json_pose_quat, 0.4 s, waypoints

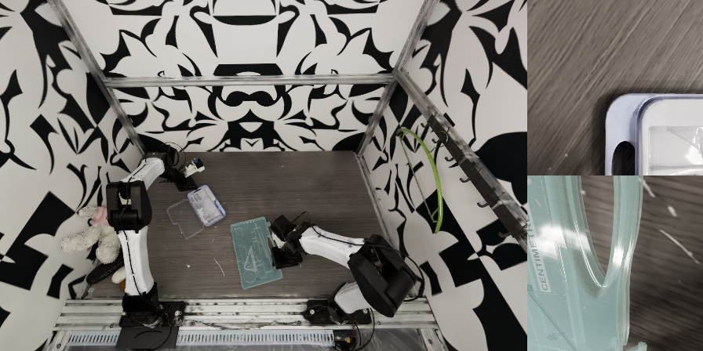R 152 -117 27, -8 27 -96, 23 -93 -28, 32. L 497 254 50, 21 -41 -89, -82 -57 7, 21. Camera -117 -59 889, 62 0 -78, -1 -100 0
{"right": {"position": [0.152, -0.117, 0.027], "rotation": [0.139, -0.983, -0.118, 0.021], "gripper": 0.032}, "left": {"position": [0.497, 0.254, 0.050], "rotation": [0.141, 0.865, -0.443, 0.191], "gripper": 0.021}}

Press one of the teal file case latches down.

{"right": {"position": [0.139, -0.139, 0.005], "rotation": [0.204, -0.970, -0.113, 0.062], "gripper": 0.026}, "left": {"position": [0.498, 0.253, 0.052], "rotation": [0.139, 0.864, -0.444, 0.194]}}
